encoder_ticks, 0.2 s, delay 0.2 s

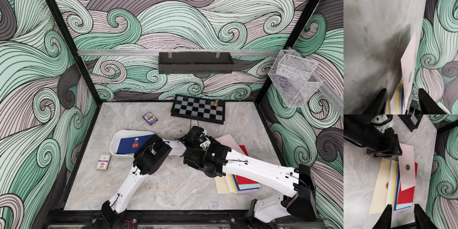R joints 62 86 75 -85 43 41, 208 -154 196, 56 -39 -73, 22 -78 59, 33. L joints -45 142 90 24 34 -75, 359 -202 30, 10 -92 -38, 7 -38 92, 47. Camera -128 53 884, 65 0 -76, -1 -100 0
2756,3026,2896,1079,2532,2509,33,1534,3659,3068,2318,2439,1191,47

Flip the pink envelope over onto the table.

2756,3026,2896,1079,2532,2509,34,1518,3724,3196,2269,2417,1179,47
